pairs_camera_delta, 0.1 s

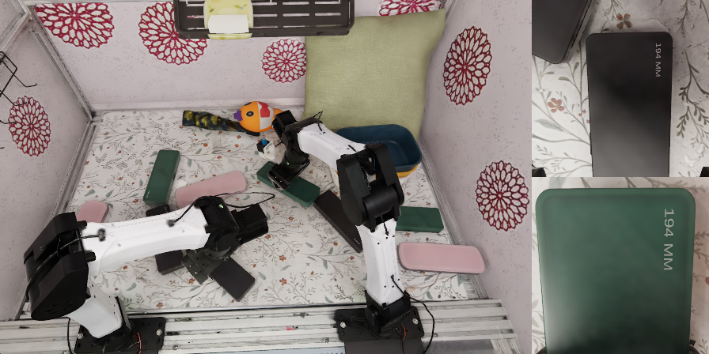R 58 6 970, -15 48 87, 64 -63 45, 69. L -130 191 778, -21 41 89, 67 -60 44, 92. Camera 838, 0 -57 -82

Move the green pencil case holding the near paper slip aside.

R: position x=-2 y=+9 z=+19 rotation rx=+0.8 ry=+0.0 rz=+0.6 grip=-41 | L: position x=+19 y=+24 z=+32 rotation rx=-9.2 ry=+10.8 rz=-6.4 grip=+1
